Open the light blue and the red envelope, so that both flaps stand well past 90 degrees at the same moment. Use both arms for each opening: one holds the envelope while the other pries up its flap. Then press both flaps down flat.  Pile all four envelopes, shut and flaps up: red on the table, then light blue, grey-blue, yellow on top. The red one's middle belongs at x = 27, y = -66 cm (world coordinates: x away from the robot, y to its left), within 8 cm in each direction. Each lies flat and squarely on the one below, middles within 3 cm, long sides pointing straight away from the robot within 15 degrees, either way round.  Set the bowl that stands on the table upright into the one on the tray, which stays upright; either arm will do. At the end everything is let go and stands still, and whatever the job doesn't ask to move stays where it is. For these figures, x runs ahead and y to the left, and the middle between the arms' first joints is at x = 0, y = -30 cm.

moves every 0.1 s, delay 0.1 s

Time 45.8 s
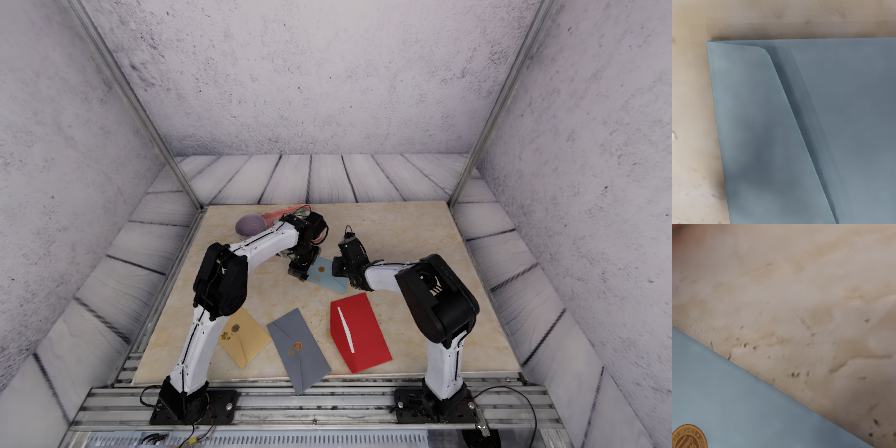C549 R497693370461572557592537516000 L472693360503600502539497592073

R502509498 L499522500
R501503500 L499517501
L499515500498500501495
L498515499497500502495
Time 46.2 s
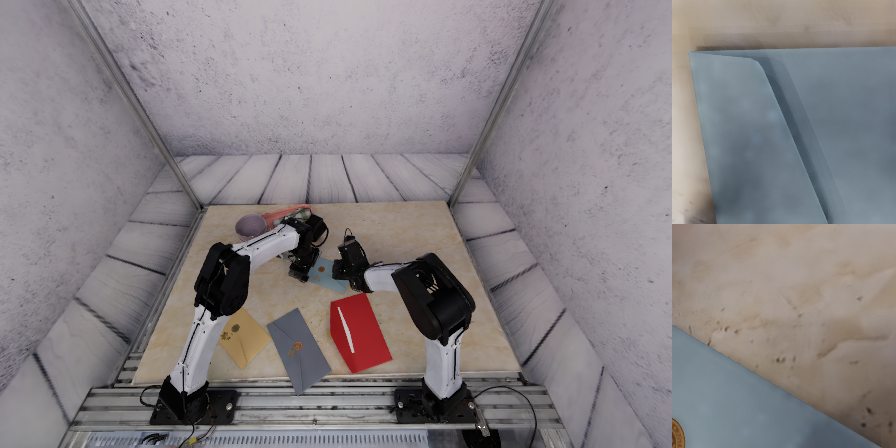C549 R498696369462573556592536515000 L472696361503600503539496592073

L498513498497500502491
L499507499498500501491
L500502501499500501491
L500502501499500500491
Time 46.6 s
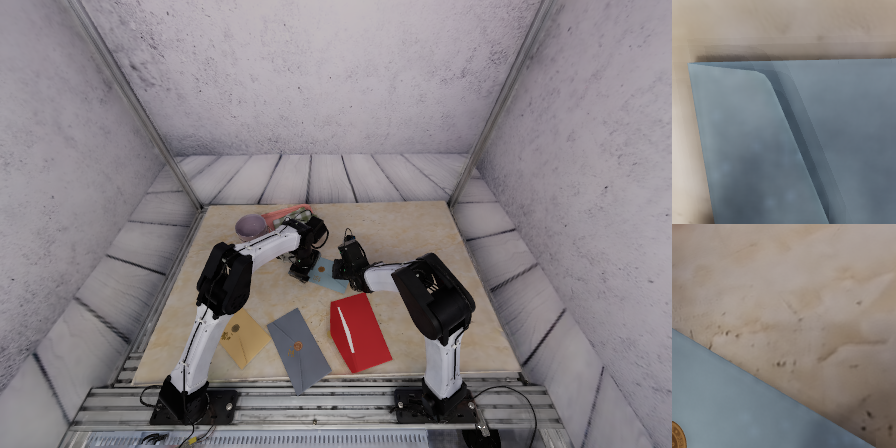C549 R498696369462573557592536514000 L471698360502600501539498592061

L500502501499500500491
L499503500499500501491
L500502499499500501491
L500503500499500501491
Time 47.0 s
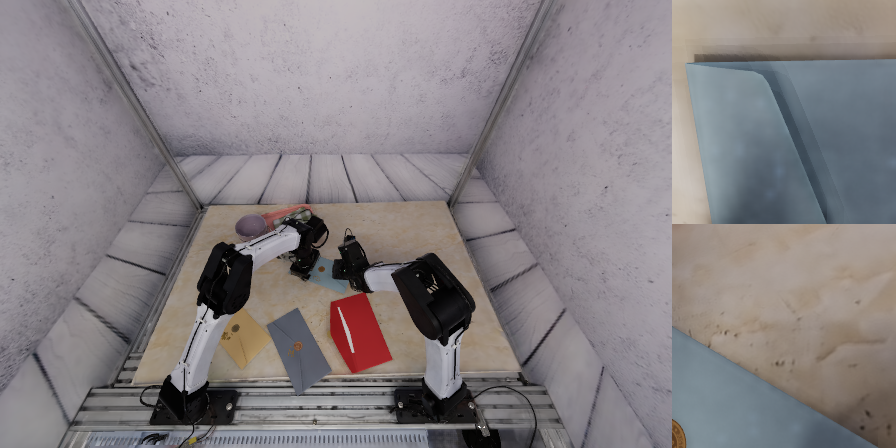C549 R498696369462573557592536514000 L472698360502600501538498592049

L500503500500500501491
L500503500500500500491
L500503500500500500495
L499503499499500501495
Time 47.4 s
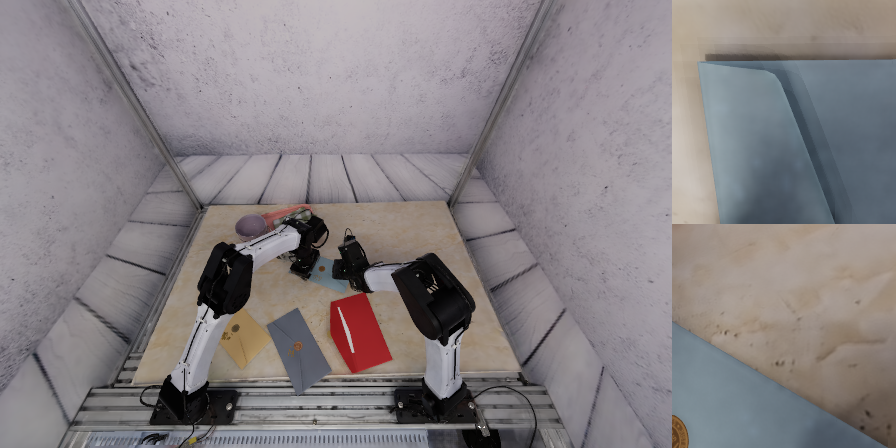C549 R498696369462573557592536514000 L472698361502600501538499592044

R500504500 L499503499499500501495
R500507500 L499503499499500501506
R500510500 L499502499
R500509500 L499502499
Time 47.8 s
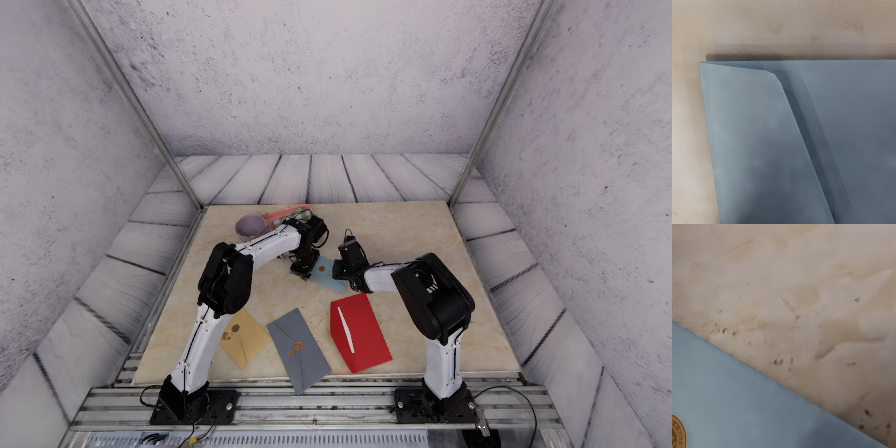C549 R498697369462573557592536514000 L472698361502600501538499592044

R500508500 L499502500
R500507500 L500502500
R501510498 L499502500
R502510497 L499502499
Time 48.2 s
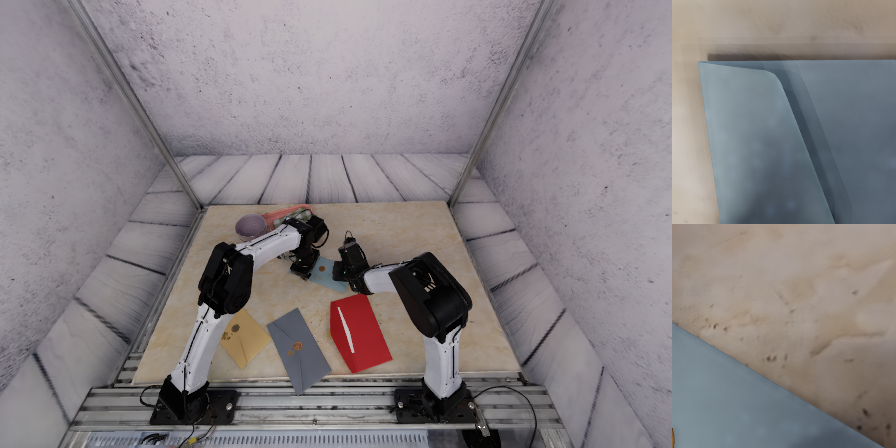C549 R498698369462573557592537515000 L472698361502600500538499592044

R502510497 L499502499
R502510497 L499502499
R502510496497500498500 L499502499
R502510496497500498500 L499502499
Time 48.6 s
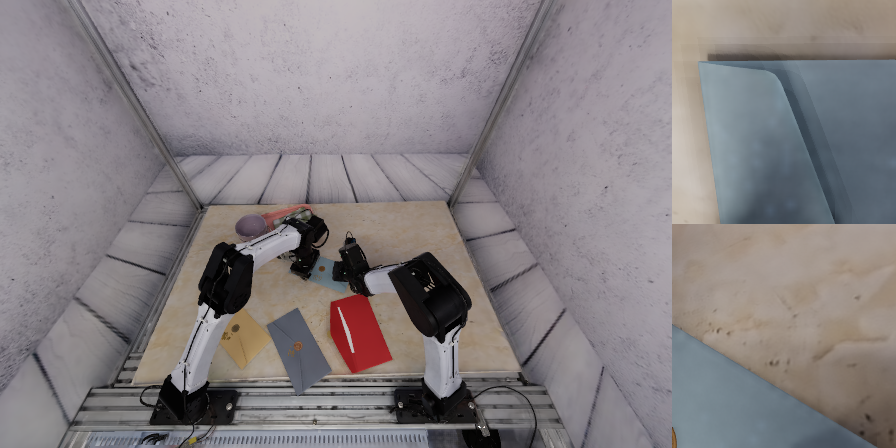C549 R498698369461571558592537515000 L472698361502600500538499592044

R503510496497500498500 L499502499
R503510496497500498500 L499502499
R503510495497500498500 L499502499
R503509495496500498500 L499502499
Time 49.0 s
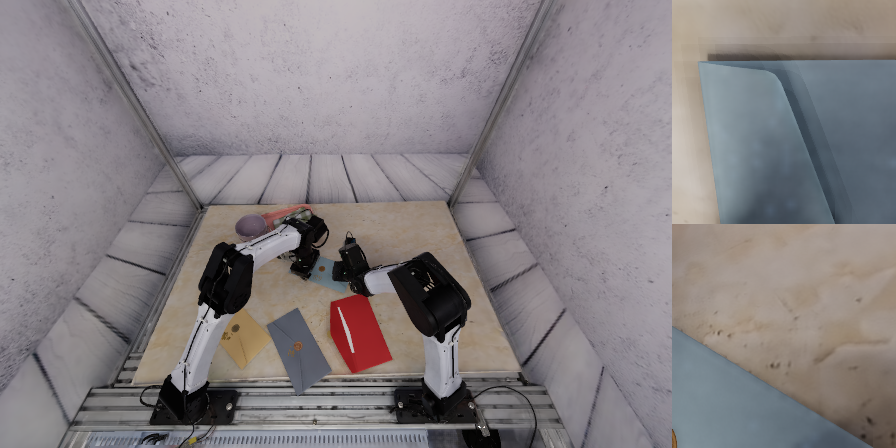C549 R498699370461571559591537515000 L472698361502600500538499592044

R503509495496500498500 L499502499
R503509495496500498500 L499502499
R503508495497500498500 L499502499
R503508496497500498500 L499502499
R503508495497500498500 L499502499
R503509495497500498500 L500500500504500499500
R503509495497500498500 L501497500509500497500
R503509495496500498500 L501494500516500495500
R503509495496500498500 L501492501521500494500
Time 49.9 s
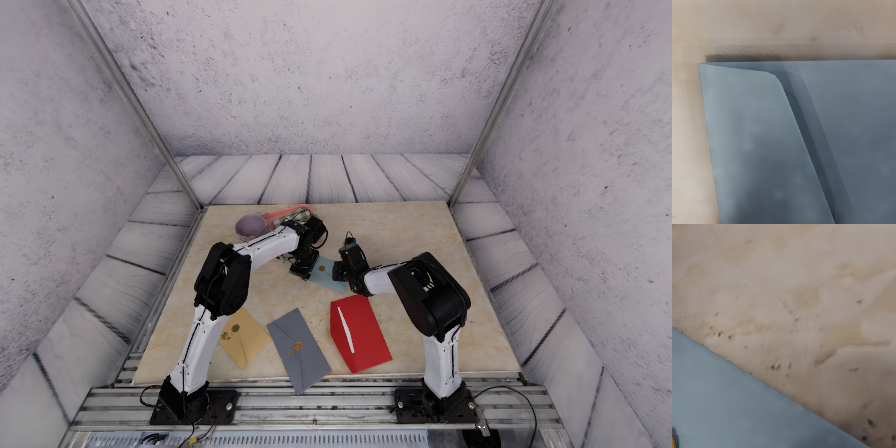C549 R497699370461571559591537515000 L472698361504600505538494592044

R503509495496500498500 L501490501524500493500
R503508495497500498500 L500488501525500493500
R503508495497500498500 L500488501525500493500
R503508495497500498500 L500487501525500492500
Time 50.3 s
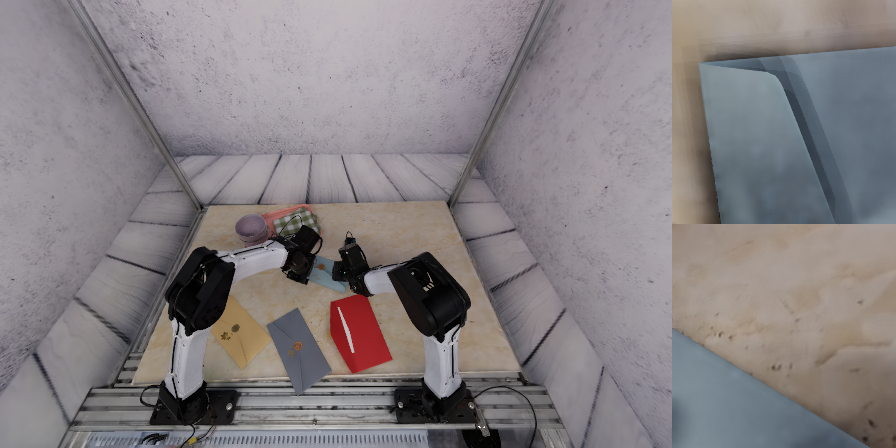C549 R497698370461571559591537516000 L471696360513595529536468588044

R503509495496500498500 L500486500524500493500
R504509495496500498500 L501485500524500493500
R503509495496500498500 L501486501518500495500
R503508495497500498500 L501487501513500496500
